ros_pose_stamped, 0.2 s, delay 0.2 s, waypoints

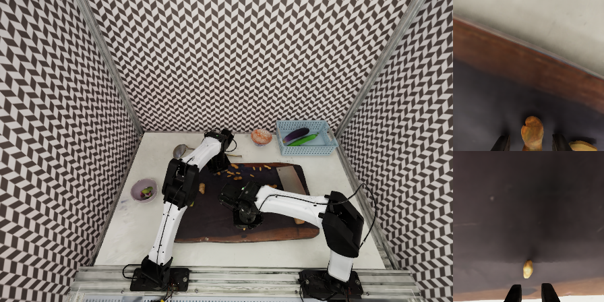R 180 -4 70, 0 -2 -100, 4 -100 2, 18. L 440 116 45, 6 3 -100, 42 -91 0, 33. Camera -101 74 865, 63 0 -77, 1 -100 1
right_pose: {position: {x: 0.1803, y: -0.0035, z: 0.0696}, orientation: {x: 1.000, y: 0.019, z: 0.001, w: 0.008}}
right_gripper: {position: 0.0181}
left_pose: {position: {x: 0.4396, y: 0.1162, z: 0.0454}, orientation: {x: -0.976, y: -0.215, z: -0.031, w: 0.007}}
left_gripper: {position: 0.0335}

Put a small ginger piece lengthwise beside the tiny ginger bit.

right_pose: {position: {x: 0.1799, y: -0.0018, z: 0.0786}, orientation: {x: 1.000, y: 0.018, z: 0.001, w: -0.002}}
right_gripper: {position: 0.0170}
left_pose: {position: {x: 0.4436, y: 0.1163, z: 0.0455}, orientation: {x: -0.976, y: -0.216, z: -0.035, w: 0.003}}
left_gripper: {position: 0.0322}
